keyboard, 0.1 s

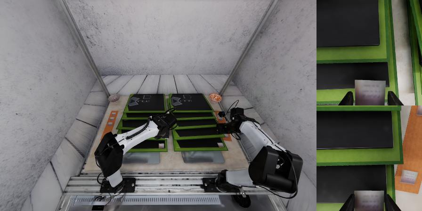R 435 696 367, -3 95 32, 100 1 5, 41. L 15 688 335, 0 95 31, 100 3 -7, 41. Camera 801, 0 75 66, 100 1 0

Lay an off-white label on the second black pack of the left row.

R> f3 w1 x10 L> f4 w1 x10
